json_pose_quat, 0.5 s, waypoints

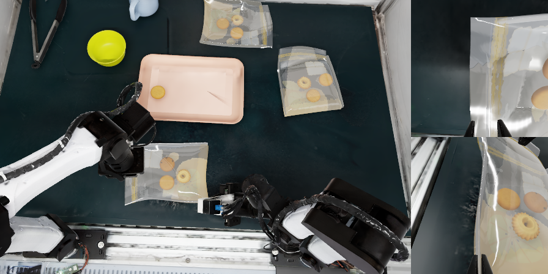R 114 -34 24, 11 87 -48, 97 1 24, 2. L 175 156 70, -6 -1 -100, 9 -100 0, 20. Camera -23 -38 918, 33 1 -94, 3 -100 0
{"right": {"position": [0.114, -0.034, 0.024], "rotation": [0.282, -0.562, -0.651, -0.424], "gripper": 0.002}, "left": {"position": [0.175, 0.156, 0.070], "rotation": [0.003, 0.999, 0.044, -0.032], "gripper": 0.020}}

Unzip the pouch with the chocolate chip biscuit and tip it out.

{"right": {"position": [0.111, -0.038, 0.017], "rotation": [0.281, -0.571, -0.654, -0.410], "gripper": 0.000}, "left": {"position": [0.178, 0.149, 0.084], "rotation": [-0.017, 0.998, 0.046, -0.027], "gripper": 0.000}}
